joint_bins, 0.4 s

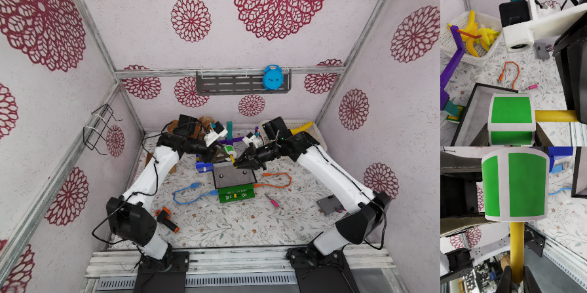R joints 30 92 96 -58 -49 49, 260 -1 318, -4 84 -54, -2 -54 -84, 11. L joints -19 93 93 -49 49 29, 327 49 312, 14 -86 -50, -95 -25 17, 40. Camera -121 67 881, 64 -1 -77, -3 -100 -2

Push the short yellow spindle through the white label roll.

127 133 135 122 128 124 0 128 128 128 128 128 128 0
